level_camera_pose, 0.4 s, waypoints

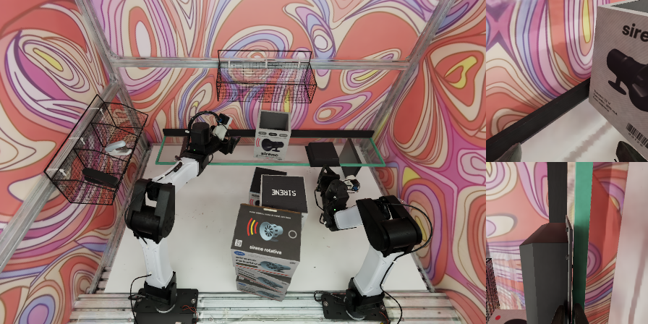R 338 727 609, 13 2 99, 0 100 -2, 6. L -43 633 705, 59 23 78, 79 6 -61, 69. Camera 881, 0 75 66, 100 0 0
R585682402513502599500600498006 L489658426559523578579506439069

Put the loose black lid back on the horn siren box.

R585682399513502599500600498000
